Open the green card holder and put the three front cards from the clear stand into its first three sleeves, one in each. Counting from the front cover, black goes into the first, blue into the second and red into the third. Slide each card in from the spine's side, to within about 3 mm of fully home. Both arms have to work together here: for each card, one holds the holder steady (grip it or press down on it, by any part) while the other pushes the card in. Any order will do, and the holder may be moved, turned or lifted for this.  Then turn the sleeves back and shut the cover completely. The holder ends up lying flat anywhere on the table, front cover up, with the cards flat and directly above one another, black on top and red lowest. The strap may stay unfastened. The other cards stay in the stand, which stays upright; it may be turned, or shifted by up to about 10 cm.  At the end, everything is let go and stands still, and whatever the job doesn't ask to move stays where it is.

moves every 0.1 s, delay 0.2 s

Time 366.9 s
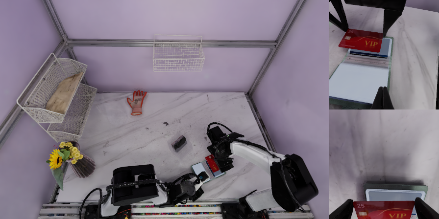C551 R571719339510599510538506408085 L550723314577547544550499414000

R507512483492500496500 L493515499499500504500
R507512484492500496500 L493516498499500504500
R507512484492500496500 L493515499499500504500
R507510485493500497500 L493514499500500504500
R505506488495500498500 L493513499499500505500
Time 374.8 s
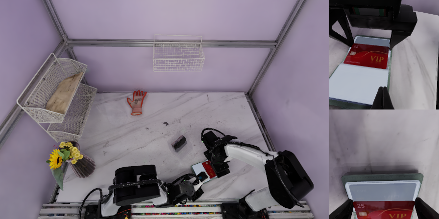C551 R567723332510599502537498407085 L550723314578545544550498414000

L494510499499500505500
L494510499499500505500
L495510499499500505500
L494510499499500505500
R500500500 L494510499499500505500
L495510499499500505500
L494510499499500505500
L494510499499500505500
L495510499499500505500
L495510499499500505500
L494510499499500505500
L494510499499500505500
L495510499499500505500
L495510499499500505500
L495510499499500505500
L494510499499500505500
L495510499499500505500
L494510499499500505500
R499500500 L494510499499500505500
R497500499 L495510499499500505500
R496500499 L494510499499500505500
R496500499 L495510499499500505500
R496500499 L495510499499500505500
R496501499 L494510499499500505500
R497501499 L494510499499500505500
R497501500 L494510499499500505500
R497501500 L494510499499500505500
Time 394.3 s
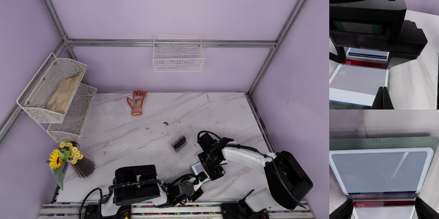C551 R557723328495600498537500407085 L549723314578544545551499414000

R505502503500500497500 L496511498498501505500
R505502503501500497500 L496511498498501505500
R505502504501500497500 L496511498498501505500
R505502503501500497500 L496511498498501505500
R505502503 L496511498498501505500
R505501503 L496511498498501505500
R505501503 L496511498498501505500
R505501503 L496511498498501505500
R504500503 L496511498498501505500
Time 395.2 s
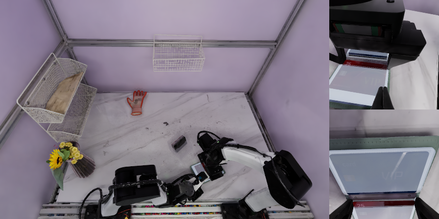C551 R557724328496600497537499407085 L549723314578544545551499414000

R503500502 L496511498498501505500
R503500502 L496511498498501505500
R503500502 L496511498498501505500
R503500502 L496511498499501505500
R503500501 L496511498498501505500
R502500501 L496511498498501505500
R502500501 L496510498498501505500
R503500501 L496511498498501505500
R503500502 L496511498498501505500
R503500502 L496510498498501504500
R502500501 L496511498498501505500
R502500501501500499514 L496511498498501505500
R502500501 L496511498498501505500
R501500500500500500496 L496510498499501504500
R496500498499500502492 L496510498499500504500
R495499498498501503495 L496510498499501504500
R495499498498501503500 L496510498499501504500
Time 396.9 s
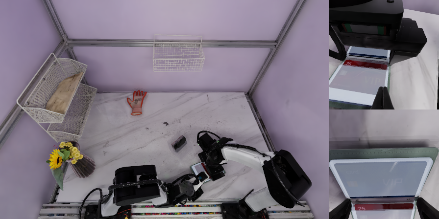C551 R559724329500600499538499407086 L549723314577544545551499414000

R495499498498501503500 L496510498499501504500
R495499499499501503500 L496510498499501504500
R495499499499501503510 L496510498499500504500
R496499499499501502510 L496510498499500504500
R497499500500500502506 L496510498499500504500
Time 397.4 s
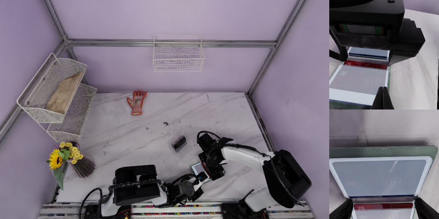C551 R558724328498600498538499408090 L549723314578544545551499414000

L496510498499501504500
R500499502 L496510498498501504500
R500500502 L496510499499500504500
R500492502501499500500 L496510498499500504500
R499485502501497500500 L496510498499500504500
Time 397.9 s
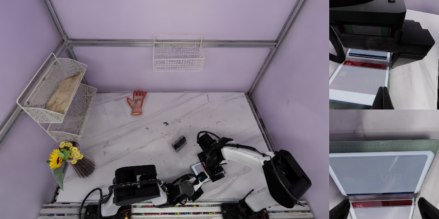C551 R558724328497600497538498408095 L549723314578544545551499414000

R495484503502483500500 L496510499499500504500
R491485503502470501500 L496510499499500504500
R489489501502459501500 L496510498499501504500
R487491499502453501500 L496510498499501504500
R487494498502450501500 L496510498499500504500
R488496499501450500500 L496510498498500504500
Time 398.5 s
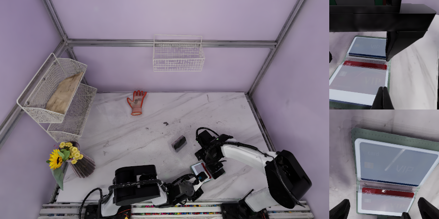C551 R554719330496600498563501422095 L549723314578544545551499414000

R490500499501451500495 L496510498499500504500
R491502499501452501495 L496510498499501504500
R493503499501453501492 L496510499499501504500
R492504500502454502494 L496510498499500504500
R492504501502454502492 L496510498499500504500
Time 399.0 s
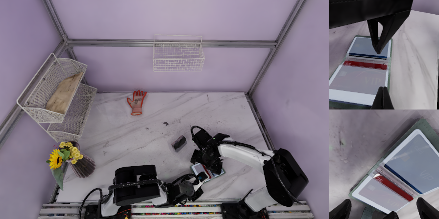C551 R552719330496600496594502467089 L549723314578544545551499414000

R490504502502454503494 L496510499499500504500
R490504503503454503492 L496510498499500504500
R488504503503454504494 L496510498499501504500
R489502504503465504500 L496510499498500504500
R490501504503477503500 L496510498498500504500
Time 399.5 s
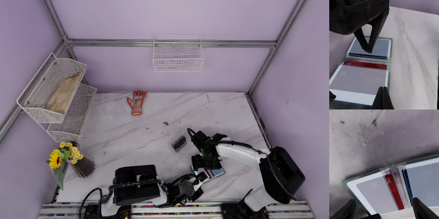C551 R551721329498600494598503518076 L549723314578544545551499414000

R491500504503487503500 L496510498499501504500
R492500504502492503500 L496510498499501504500
R492500504502495502500 L496510498499501504500
R493500504502496502500 L496510498499500504500
R493500504502497502500 L496510498499500504500
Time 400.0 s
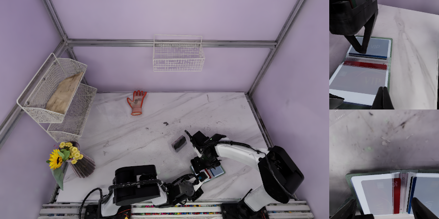C551 R550721330497600494594504534076 L549723314578544545551499414000

R495500503 L496510498499501504500
R497500502 L496510498498501504500
L496510498498500504500
L496510498499500504500
L496510498499501504500
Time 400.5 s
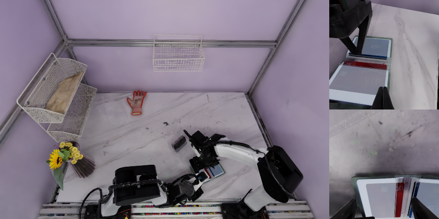C551 R548721331496600496593505537076 L549723314578544545551499414000

L496510498499501504500
R499501498500499500500 L496510498499501504500
R497503498 L496510498499500504500
R497505498500498500500 L496510498499500504500
R498506498 L496510498499500504500
R500507498 L496510498499500504500
R501508498 L496510498498500504500
R502507497 L496510498499501504500
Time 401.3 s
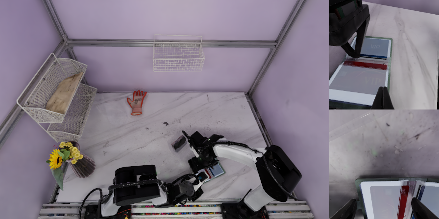C551 R547722331495600497592505539076 L549723314578544545551499414000

R504506496 L496510499499501504500
R505505495 L496510498499501504500
R505505494 L496510498499500504500
R505505494 L496510498499500504500
R505504495 L496510499498500504500
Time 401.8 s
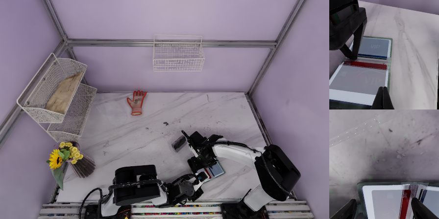C551 R546723331495600498592506539076 L549723314578544545551499414000

R503502497 L496510498498500504500
R501501499 L496510498499501504500
L496510498499501504500
L496510498499501504500
L496510498499500504500
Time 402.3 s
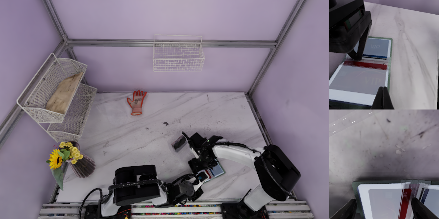C551 R547724330496600496592505539076 L549723314578544545551499414000

L496510498499500504500
L496510498498501504500
R500500499500499500495 L496510498499500504500
R499500499500499500495 L496510498499500504500
R499500499500500500494 L496510498498501504500
R498499500500500500494 L496510498498501504500
R498499500500500500494 L496510498499501504500
R497499499500500500494 L496510498499501504500
R497499499499500500494 L496510498499500504500
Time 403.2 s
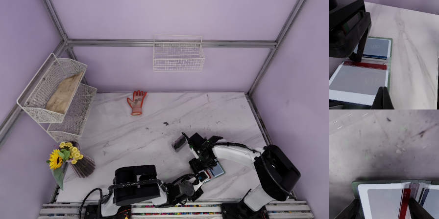C551 R547724330496600497592505539065 L549723314578544545551499414000

R497499499499500501494 L496510498499500504500
R497499499499501501494 L496510499498500504500
R498499500499501500494 L496510498499500504500
R499499500500501500494 L496510498499501504500
R499499500500500500494 L496510498499501504500
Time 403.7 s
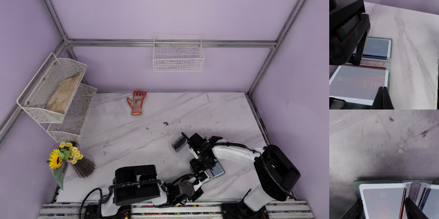C551 R547724329496600496592505540056 L549723314578544545551499414000

R499499501500500500494 L496510498498500504500
R499499501500500500495 L496510498498500504500
R499499501500500500507 L496510498499500504500
L496510498499501504500
L496510498499501504500
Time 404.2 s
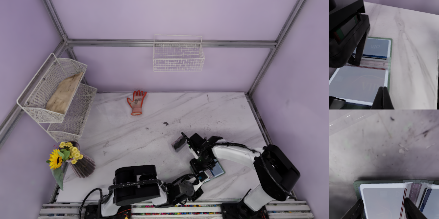C551 R547724329496600496592505540055 L549723314578544545551499414000

L496510498499500504500
L496510498498501504500
R499499501500500500514 L496510498499501504500
L496510498499501504500
R500500500500500500496 L496510498498500504500
R502501499500500500488 L496510498499500504500
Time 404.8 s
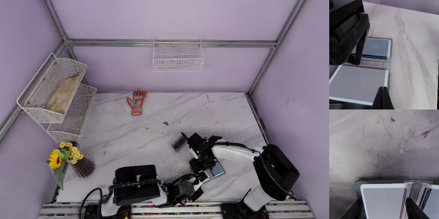C551 R546724330496600496592505540068 L549723314578544545551499414000

R503501499500500500493 L496510498499500504500
R503501498 L496510498499501504500
R503501499 L496510498499501504500
R503501498 L496510498499500504500
R502501499500501500510 L496510498498500504500
R502501499500501500510 L496510498498500504500
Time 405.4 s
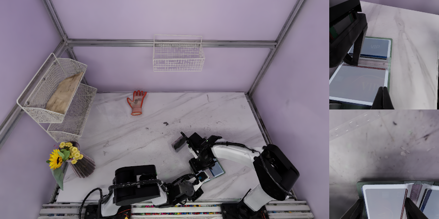C551 R546724330496600496592505540057 L549723314578544545551499414000

R503501498500501499506 L496510498499501504500
L496510498499501504500
R500498502 L496510498499501504500
R500498503 L496510498499501504500
R504488505 L496510498498500504500
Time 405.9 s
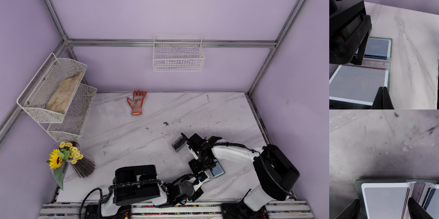C551 R546724329496600495592506540065 L549723314578544545551499414000

R507479508 L496510498498500504500
R515474508503503511496 L496510498499501504500
R522475509505506522500 L496510498499501504500
R528479504506507530492 L496510498499501504500
R524484500506504534494 L496510498498500504500
R517485502508502537493 L496510498498500504500
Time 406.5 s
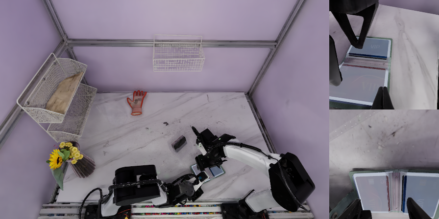C551 R556716331481598502594517529060 L549723314578544545551499414000

R513483505510501539495 L496510498499501504500
R510485506511499538495 L496510498499501504500
R508487507512498536500 L496510498499501504500
R506493507513496533500 L496510498498501504500
R506498508513496530500 L496510498498500504500
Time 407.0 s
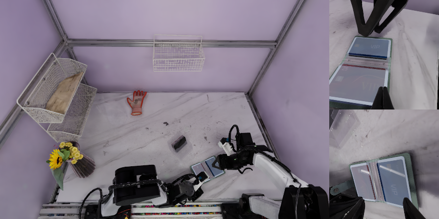C551 R570714332446583515584552515051 L549723314578544545551499414000

R507502509513497529500 L496510498499500504500
R509502510514498527500 L496510498499501504500
R503498509514497520500 L496510499499501504500
R497493507513496513500 L496510498499500504500
R494489506512496507500 L496510498498500504500
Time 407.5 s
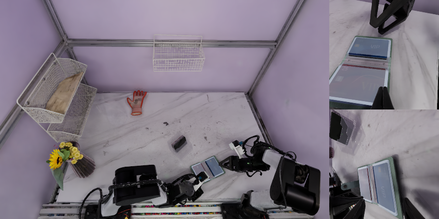C551 R576718334426563522567573514051 L549723314578544545551499414000

R494491505508497506500 L496510498498500504500
R495493504506498505500 L496510498499501504500
R496493504504499505500 L496510498499501504500
R497495503503500504500 L496510499499501504500
R498497502501500503500 L496510498499500504500
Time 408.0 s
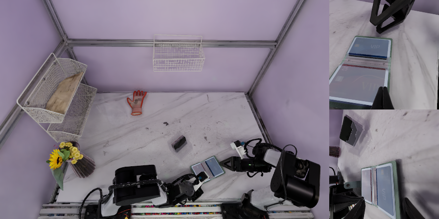C551 R575716335421556526561575523051 L549723314578544545551499414000

R499498501 L496510498498500504500
L496510498498500504500
L496510498499501504500
L496510498499501504500
L496510498499501504500
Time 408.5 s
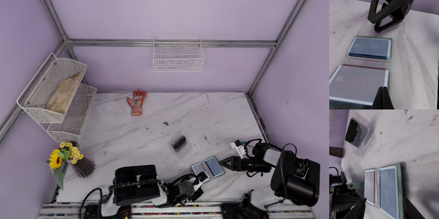C551 R575715335420554526559577524051 L549723314578544545551499414000

R503505502 L496510498498500504500
R504511503500499500500 L496510498498501504500
R502513501 L496510498499500504500
R499511501 L496510498499501504500
R496506500503499498500 L496510498499501504500
R493505496 L496510498499501504500
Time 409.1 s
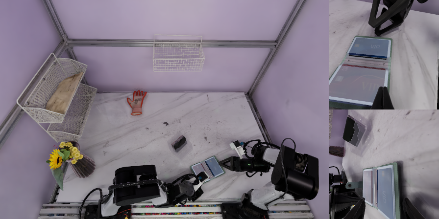C551 R575718336419553525558578524051 L549723314578544545551499414000

R491502494 L496510498498500504500
R490499494 L496510498498500504500
R491493496 L496510498499501504500
R492490496 L496510498499501504500
R492488495499501499500 L496510498499501504500
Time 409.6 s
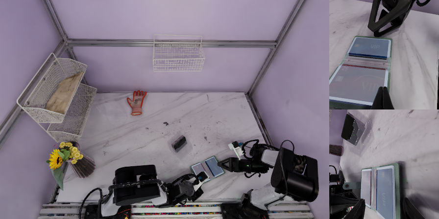C551 R573718335420554525559576526051 L549723314578544545551499414000

R491489493 L496510498498501504500
R490490491497501499500 L496510498498501504500
R490492490496502498500 L496510498498500504500
R493496490496502499500 L496510498499501504500
R496501492495502499500 L496510498499501504500
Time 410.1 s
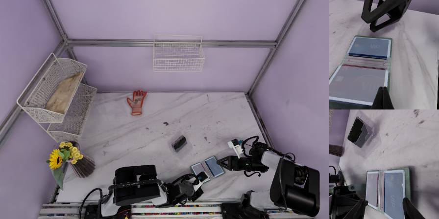C551 R571712335421554527561574530051 L549723314578544545551499414000

R498505493495501499500 L496510498499501504500
R499506493495501499500 L496510498498500504500
R499506493496501499500 L496510498498501504500
R499506493496501499500 L496510498499501504500
R499505494497500499500 L496510498499501504500
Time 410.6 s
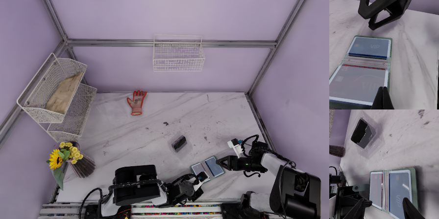C551 R570711335421554528561574528051 L549723314578544545551499414000

R500503497 L496510498498501504500
L496510498498501504500
L496510498499500504500
L496510498498501504500
L496510498498501504500
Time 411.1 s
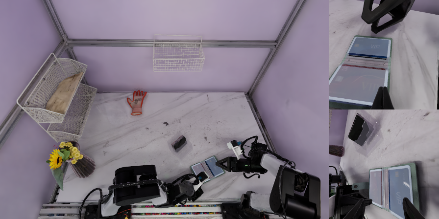C551 R570713333421556526562574526051 L549723314578544545551499414000

L496510498499500504500
R510503505499500501500 L496510498499500504500
R519506509499500503500 L496510498498500504500
R519505510499500503500 L496510498498501504500
R516507510503499502500 L496510498499501504500
R510509507504498501500 L496510498499501504500
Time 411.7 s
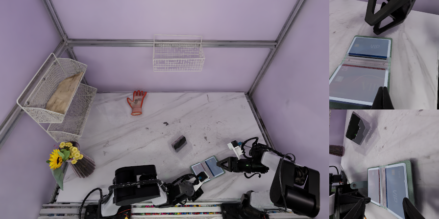C551 R573715334420555525560577521051 L549723314578544545551499414000

R508509505503498501500 L496510498499501504500
R505508506504499500500 L496510498498500504500
R503506507505500499500 L496510498498501504500
R500505505505500499500 L496510498499500504500
R497504502503501500500 L496510498499501504500
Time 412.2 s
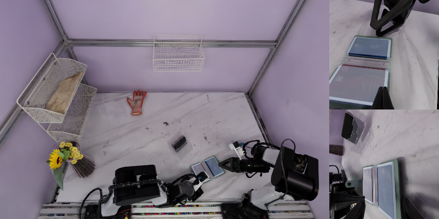C551 R574718334419554523559578523051 L549723314578544545551499414000

R494502500 L496510498499501504500
R493500501 L496510498498500504500
R496498503 L496510498498500504500
R496498504 L496510498499501504500
R495498503 L496510498499501504500
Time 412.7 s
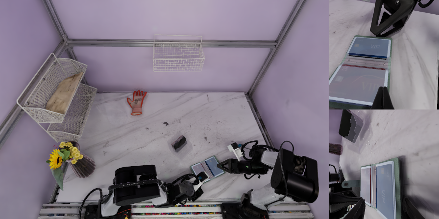C551 R572720333420555523560577524051 L549723314578544545551499414000

R495498503 L496510498499501504500
R497497503 L496510498498501504500
R499497504 L496510498498501504500
R500497504 L496510498498500504500
R499497504 L496510498498501504500
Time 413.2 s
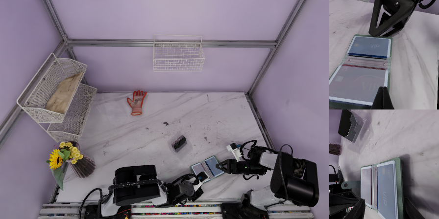C551 R571720333420555524560576524051 L549723314578544545551499414000

R499497504 L496510498499501504500
R499497504 L496510498499501504500
R499498503 L496510498498500504500
R499498502 L496510498498500504500
L496510498499501504500
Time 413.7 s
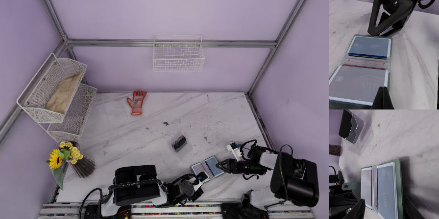C551 R571720333420555525560576524051 L549723314578544545551499414000

L496510498499501504500
L496510498499501504500
L496510498498500504500
L496510498498500504500
R499496499 L496510498499501504500
R498492498500500499500 L496510498499501504500
R496488497501500498500 L496510498499501504500
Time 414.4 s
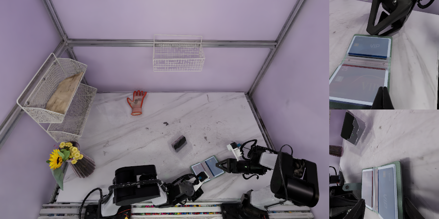C551 R571719334420554526559577525051 L549723314578544545551499414000

R494485495500500497500 L496510498498500504500
R491485493499500496500 L496510498498500504500
R490485491497501496500 L496510498499500504500
R489488489496502494505 L493495497499501504500
R489490489496502493505 L490480496499501504500
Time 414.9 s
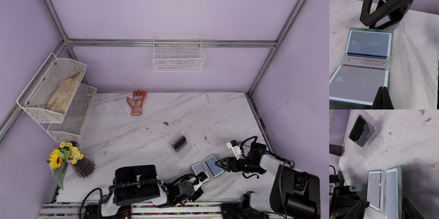C551 R568711334421554528561572532051 L549723314577544545551499414000

R494497491495503494500 L490479496499500504500
R495500492495504493505 L486470494499500502500
R494501492495505491505 L487456494499500497500
R493500494497504491500 L488451495500499495500
R492499496499505491500 L493437497500501490514
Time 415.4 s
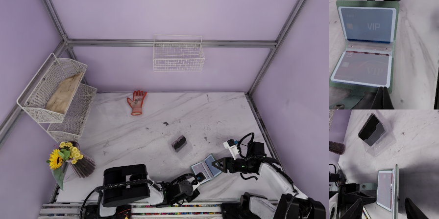C551 R562706330424558528564569534059 L539726311568560542549505413000

R490501495498506490500 L496429497500502487510
R493502498499506491500 L504431499501502483507
R492501501499507493508 L504430500501504483513
R490501502499508494508 L501434502500506485514
R484503500500507495507 L495431502499508487524
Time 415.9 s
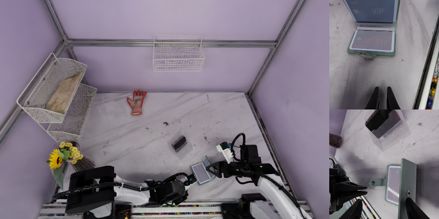C551 R555703325427563527568564535063 L526719307562570536546505411016

R483503501501508496500 L495427501500509486517
R485506506502510497500 L506436501502508485509
R486509509503511497500 L518444503504506483500
R487512511504511498500 L529447506506504480500
R488512513505511499500 L535444510507501477500
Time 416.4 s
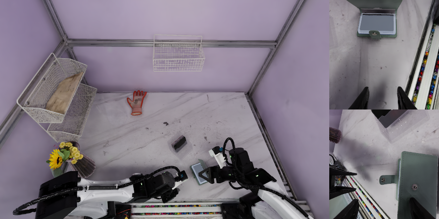C551 R546706318428566522569563535069 L513714305556579525539502408040

R492506517506510499500 L538440512508500474500
R496499520507510500500 L540439514509500473500
R496499520507509500500 L538442513509500474500
R496503517507507500500 L533451512508500477500
R495506514506506500500 L526465509506499482500
